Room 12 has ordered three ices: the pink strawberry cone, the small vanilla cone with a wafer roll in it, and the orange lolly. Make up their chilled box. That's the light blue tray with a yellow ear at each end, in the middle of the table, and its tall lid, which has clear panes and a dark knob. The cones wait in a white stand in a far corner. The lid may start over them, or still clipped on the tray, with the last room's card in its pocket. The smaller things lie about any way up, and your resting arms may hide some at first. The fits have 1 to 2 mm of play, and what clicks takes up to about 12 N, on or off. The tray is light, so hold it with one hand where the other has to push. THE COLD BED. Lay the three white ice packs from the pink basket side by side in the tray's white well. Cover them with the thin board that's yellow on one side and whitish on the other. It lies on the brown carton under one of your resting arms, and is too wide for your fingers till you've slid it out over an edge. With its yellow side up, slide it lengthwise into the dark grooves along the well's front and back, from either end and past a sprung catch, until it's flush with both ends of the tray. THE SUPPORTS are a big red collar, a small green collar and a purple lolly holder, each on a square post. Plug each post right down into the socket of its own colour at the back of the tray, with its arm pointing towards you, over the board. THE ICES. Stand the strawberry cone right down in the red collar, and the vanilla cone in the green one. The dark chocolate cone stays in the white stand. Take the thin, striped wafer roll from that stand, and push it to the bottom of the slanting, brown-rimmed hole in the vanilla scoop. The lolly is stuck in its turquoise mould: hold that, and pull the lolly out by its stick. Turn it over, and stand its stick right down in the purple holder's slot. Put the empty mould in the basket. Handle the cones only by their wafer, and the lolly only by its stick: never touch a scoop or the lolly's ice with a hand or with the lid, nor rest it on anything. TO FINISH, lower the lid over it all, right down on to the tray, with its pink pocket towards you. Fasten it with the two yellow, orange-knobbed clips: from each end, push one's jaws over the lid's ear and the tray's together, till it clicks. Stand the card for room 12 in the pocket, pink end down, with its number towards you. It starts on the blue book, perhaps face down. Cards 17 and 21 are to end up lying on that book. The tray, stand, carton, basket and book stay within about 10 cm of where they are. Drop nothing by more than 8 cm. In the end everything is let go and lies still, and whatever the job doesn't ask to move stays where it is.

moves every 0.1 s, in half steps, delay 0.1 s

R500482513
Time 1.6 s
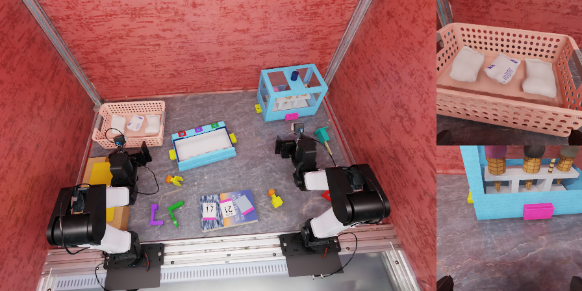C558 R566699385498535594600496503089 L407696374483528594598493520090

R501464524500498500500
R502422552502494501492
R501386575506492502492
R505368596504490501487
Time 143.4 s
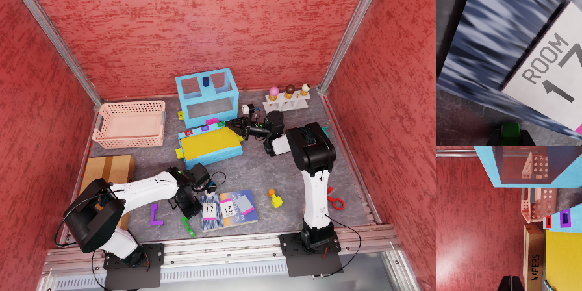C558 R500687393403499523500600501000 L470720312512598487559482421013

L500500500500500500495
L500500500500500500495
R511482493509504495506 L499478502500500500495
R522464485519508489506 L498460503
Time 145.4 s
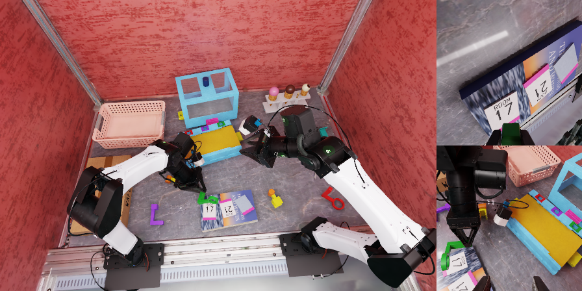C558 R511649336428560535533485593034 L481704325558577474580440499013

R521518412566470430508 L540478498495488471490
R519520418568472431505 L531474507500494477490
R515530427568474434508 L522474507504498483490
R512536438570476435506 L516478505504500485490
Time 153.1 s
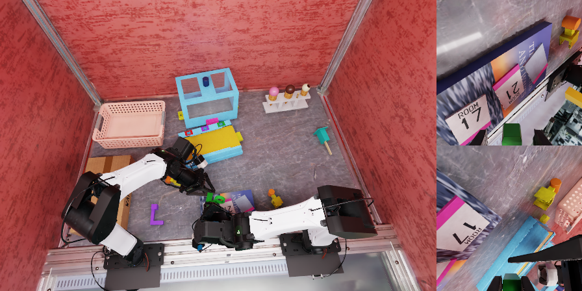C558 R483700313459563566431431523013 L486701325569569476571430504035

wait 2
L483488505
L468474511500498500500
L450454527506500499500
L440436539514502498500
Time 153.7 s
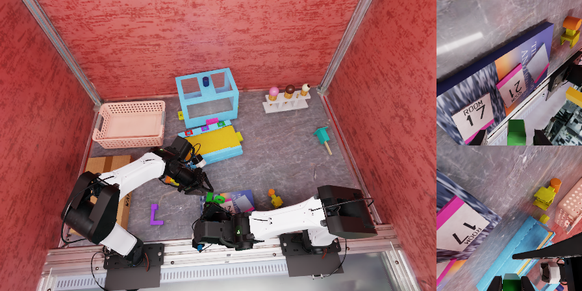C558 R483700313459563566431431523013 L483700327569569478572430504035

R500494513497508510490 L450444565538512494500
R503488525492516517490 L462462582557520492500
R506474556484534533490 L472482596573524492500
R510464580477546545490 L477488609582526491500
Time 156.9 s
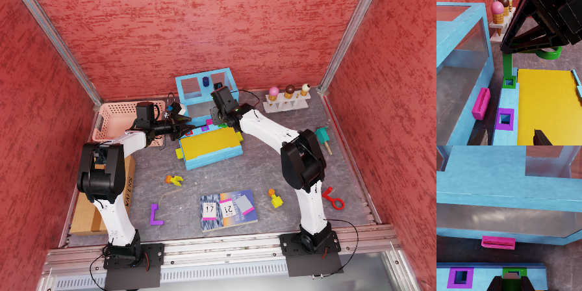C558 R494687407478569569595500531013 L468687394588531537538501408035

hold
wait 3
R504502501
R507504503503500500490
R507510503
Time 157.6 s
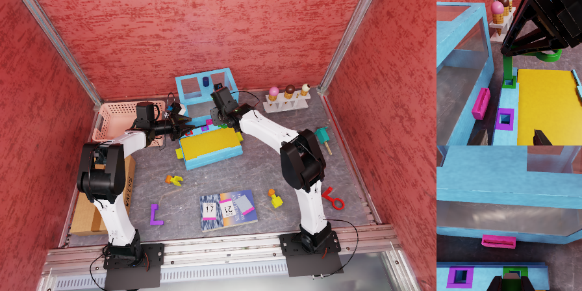C558 R494688407478569568595500531013 L468688394588531537538501408035

R506512502
R502506501
R499506502
hold
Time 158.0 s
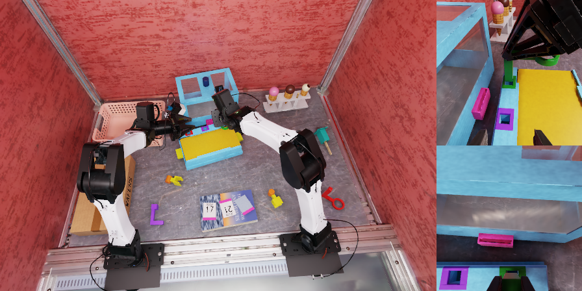C558 R495690408478569569595500530013 L468688394588531537538501408035

hold
hold
hold
hold
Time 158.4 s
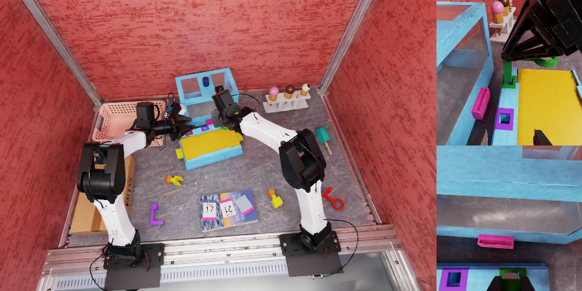C558 R495691408478569569595501530013 L468688394588531537539500408035

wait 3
R500498497
R498500493
R497500495
R498496496
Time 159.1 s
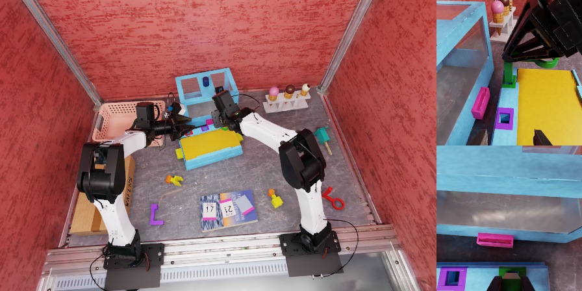C558 R495692407478569569595500530013 L468688394588531537539500408035

R500496500
R502500501
R500504503
R499506502
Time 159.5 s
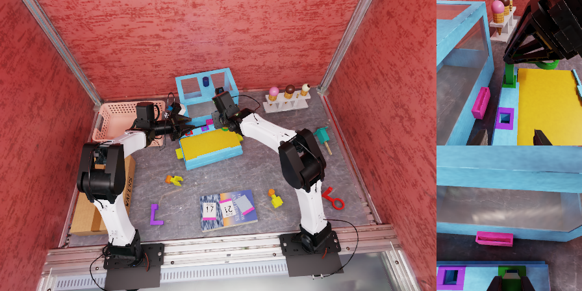C558 R495692407478569569595500530013 L468688394588531537539500408035

R499510502
R499514504
R499510504
R498508503
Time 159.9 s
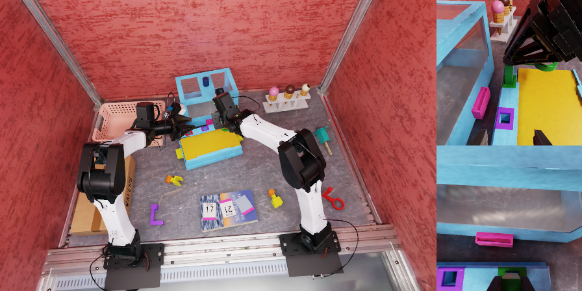C558 R495693408478569569595500530013 L468688394588531537539500408035

R497508500
R497506500
R497506500
R497506500
R497504500
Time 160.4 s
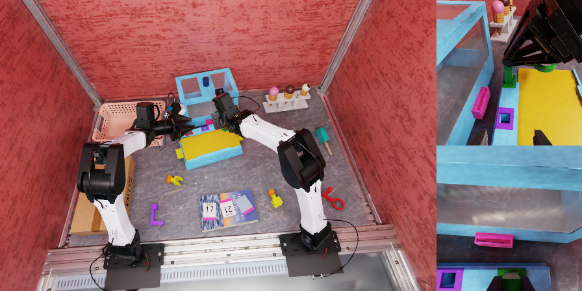C558 R495694408478569569595500530013 L468688394588531537539500408035

hold
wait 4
R500504500
R500512500
R500518500
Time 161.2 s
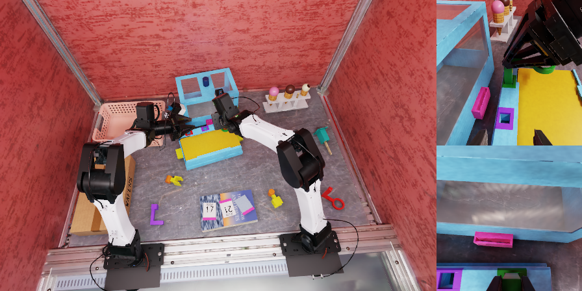C558 R495695408478569569595500530013 L468688394588531537539500408035

R500524500
R500520500
R499520502
R499518502
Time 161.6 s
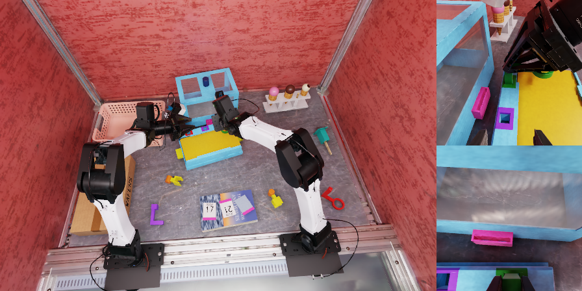C558 R495698408478569569595500530013 L468688394588531537539500408035

R500514500
R500510500
R500506500
R500502500
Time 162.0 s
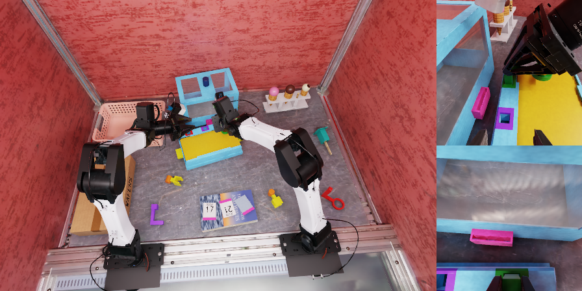C558 R495699408478569569595500530013 L468688394588531537539500408035

R500498500
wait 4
R500496500
R500494500
R502494501500500500517
R500494500500500500517
R500494500500500500514
R500494500
R500494500
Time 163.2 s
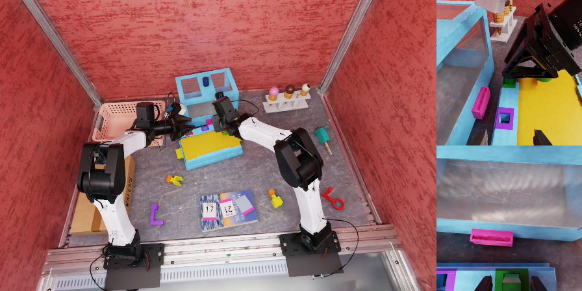C558 R495699408478569569595500530029 L468688394588531537539500408035

R500494500
R500476500 L485496493499490502500
R500456500 L470494486497478500500
R486438476500492500500 L440486473496460502500
R472426452500484497500 L415464465500444503500
R454434407497470495500 L395444468506430502500
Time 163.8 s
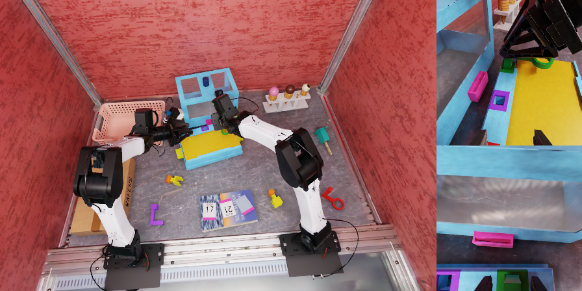C558 R495695407478570568595499531029 L462691388581536546551494414035

R433438372496458492500 L388438470507424503500
R425454350496450492500 L386446470506420502500
R430478341494448488500 L381454469503418502500
R436498344492448484505 L378460467500418503500
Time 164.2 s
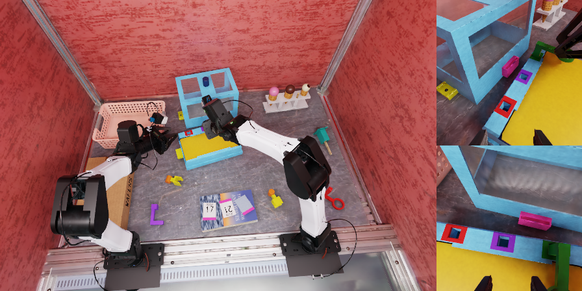C558 R482687387465571561585497552029 L446684380558538572578496438035

R440504344492448484505 L375464464500418503500
R440506344494448485500 L374472459496418502500
R443506344496448486500 L375482451492418501500
R444508345497448488500 L387490453492426501500
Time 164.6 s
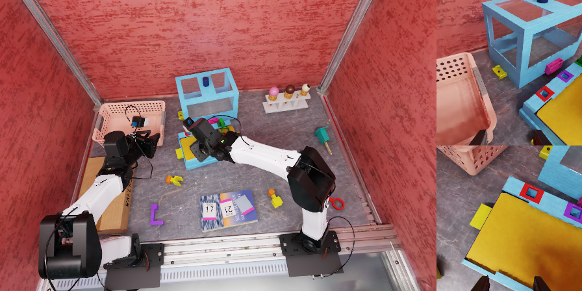C558 R471689365457576550570493571033 L432678375531537587594499467035

R446514347497448488500 L397496456490432500500
R449522349497448488505 L418506465490446500500
R451526350497448488505 L434510470492458501500
R452536352497446488500 L455510479494472501500
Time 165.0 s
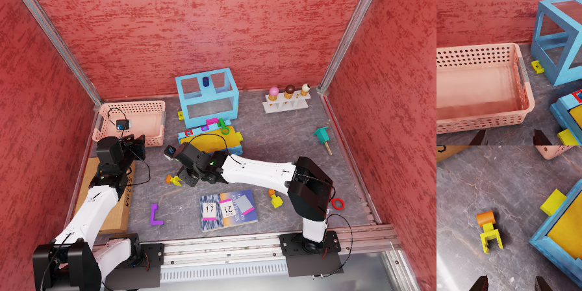C558 R459693338449579534545490589037 L419675370504540591600498497035

R452546352498446486500 L470506483497480500500
R456564360498446483500 L480502489500488500500
R457576368498448483500 L485500490502490501500
R461568392498454486500 L488498493502494501500
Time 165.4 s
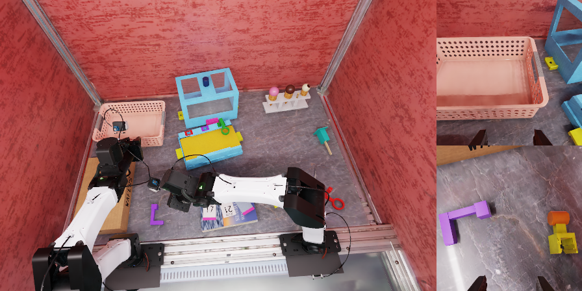C558 R451701315447583519518489598037 L416676369498542591600499503035

R463550412499460492500 L491498493503494500500
R466524437500470497500 L492496494
R471512453500476503500 L494498498
R480502471500484503500 L496496499
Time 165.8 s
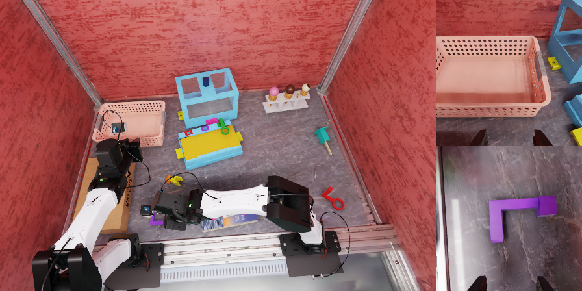C558 R447708304449586511502488599037 L415677368496542591600499505035

R488500483499490502500
R493500489499494502500
R493500489
R495500491 L500496503
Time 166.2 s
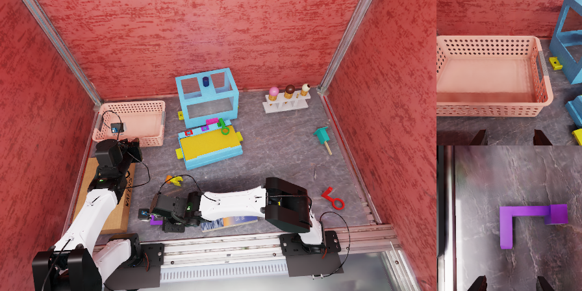C558 R446708303448585510499488599037 L415677367496542591600498505035

R495502491 L500496503
R496502492 L500496503
R496502492
R497500495
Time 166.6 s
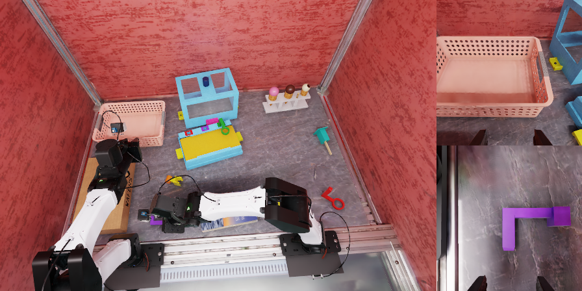C558 R445708302448585509498488599037 L415676368496542591600498505035

R497498498
hold
hold
hold
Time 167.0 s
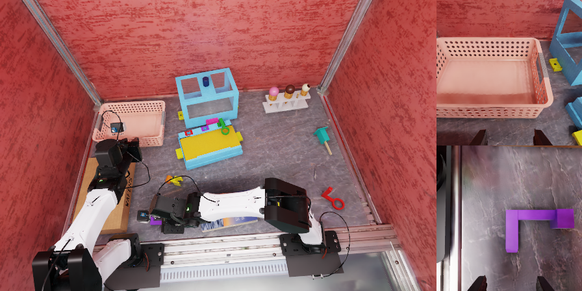C558 R445708301448585508497489599037 L415676368496541591600498505035

hold
R492514504
R482528506498502499500
R475538506
R477538507
R482528506
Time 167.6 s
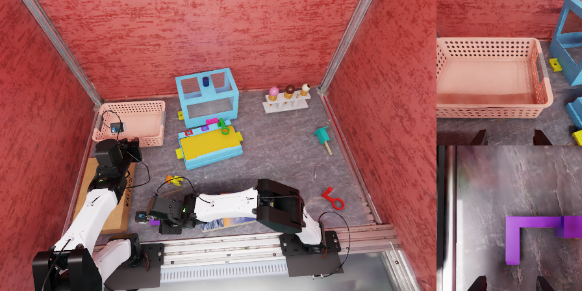C558 R442714302449586508497489599037 L415676368496541591600498505035

R484518508
R485512509
R487512507
R491512508
